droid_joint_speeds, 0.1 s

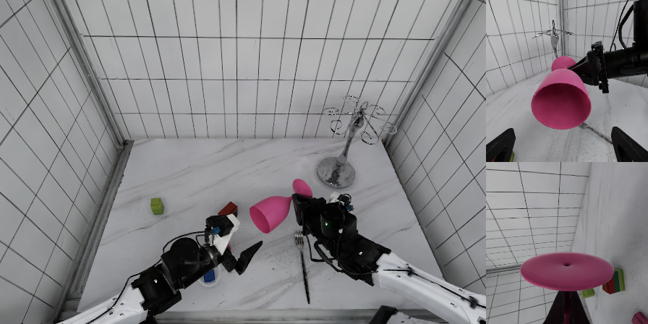R joints 41 63 37 8 18 96, 311 -97 225, 88 37 -28, -26 -11 -96, 8. L joints -52 46 23 16 -2 0, 203 48 243, 63 -77 -10, -78 -63 -1, 92. Camera -130 60 897, 65 -1 -76, 0 -100 1

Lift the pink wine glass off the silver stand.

[-0.02, 0.00, 0.00, 0.00, -0.01, 0.00, 0.99, 0.00, 0.00, 0.00, 0.00, 0.00, 0.00, 0.00]
